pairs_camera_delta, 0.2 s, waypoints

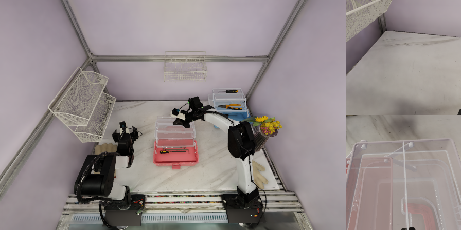R 13 53 905, -81 35 47, -2 -82 57, 2. L -300 91 884, -36 -55 76, 93 -20 30, 92. Camera 877, 1 -63 -78

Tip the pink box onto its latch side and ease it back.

R: position x=-4 y=-22 z=-34 rotation rx=+9.6 ry=-3.0 rz=-0.5 grip=-2 | L: position x=+0 y=+0 z=+0
